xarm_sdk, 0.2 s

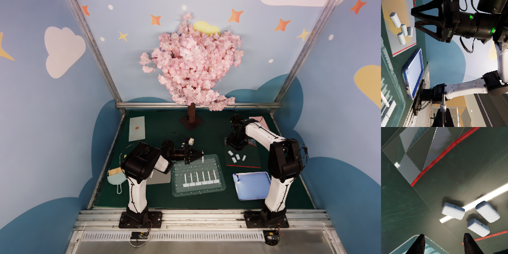R 373 -191 68, 8 10 -99, -63 -77 -13, 45. L 286 7 132, -2 -100 -1, 3 -1 100, 4. Camera -128 66 883, 63 0 -77, 0 -100 0
right.set_servo_cartesian([372.5, -190.8, 68.3, -172.6, 0.4, -39.1])
right.set_gripper_position(396)
left.set_servo_cartesian([285.8, 6.8, 132.4, 90.3, 1.7, -0.9])
left.set_gripper_position(37)

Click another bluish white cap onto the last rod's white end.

right.set_servo_cartesian([368.7, -194.5, 51.5, -180.6, 0.7, -54.5])
right.set_gripper_position(407)
left.set_servo_cartesian([286.7, 6.7, 134.9, 90.3, 1.3, -0.1])
left.set_gripper_position(12)
